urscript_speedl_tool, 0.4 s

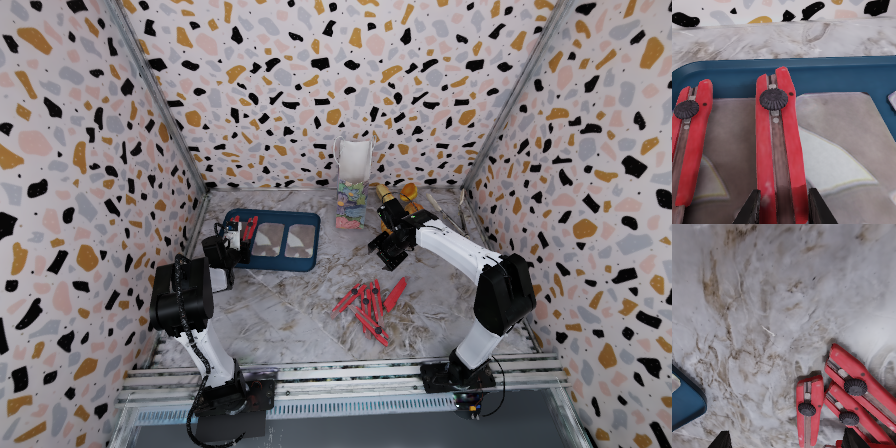R 155 765 459, -27 95 14, 66 29 -69, 60. L -302 825 561, 14 44 89, 99 -4 -14, 28. Camera 882, 2 79 62, 100 -3 0

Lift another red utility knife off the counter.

speedl(in_tool([0.021, 0.067, 0.029, -0.12, 0.01, -0.17]), a=5) # right
rq_move(98) # right
speedl(in_tool([-0.055, -0.008, 0.028, -0.01, -0.01, -0.01]), a=5) # left
rq_move(255) # left
